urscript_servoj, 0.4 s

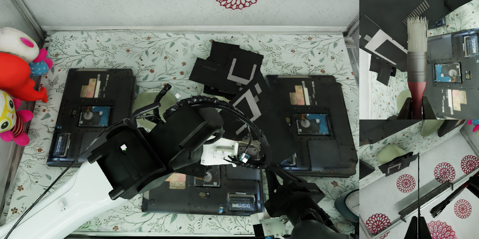R joints 74 35 46 -51 48 -112, 166 -170 270, 86 28 -41, -2 85 53, 2. L joints -57 93 97 -56 1 46, 226 -49 287, 33 -53 -78, -88 11 -45, 12. Camera 54 23 821, 39 -2 -92, -5 -100 0
servoj([1.2844, 0.6147, 0.8070, -0.8928, 0.8328, -1.9524]) # right
rq_move(251) # right
servoj([-1.0005, 1.6234, 1.6984, -0.9782, 0.0138, 0.8105]) # left
rq_move(222) # left

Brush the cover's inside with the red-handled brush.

rq_move(255) # right
servoj([-1.0240, 1.6339, 1.7696, -1.0050, 0.0724, 0.9290]) # left
rq_move(255) # left
